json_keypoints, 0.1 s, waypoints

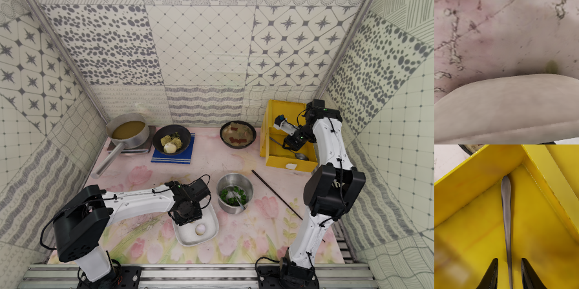R 456 -367 183, 31 20 -93, 69 -72 7, 27. L 198 41 21, 5 -8 -100, 30 -95 9, 42. Camera -46 -58 800, 63 -1 -78, 0 -100 1
{"right": {"points": [418.8, -391.3, 294.2, 439.6, -350.2, 181.0, 471.8, -383.7, 184.3]}, "left": {"points": [192.0, 50.3, 140.8, 207.3, 11.6, 24.1, 188.5, 70.1, 18.5]}}

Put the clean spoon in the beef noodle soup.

{"right": {"points": [420.1, -391.0, 293.6, 440.8, -349.8, 180.4, 472.6, -383.3, 183.5]}, "left": {"points": [191.0, 49.5, 140.8, 205.6, 13.5, 23.8, 188.6, 67.4, 18.8]}}
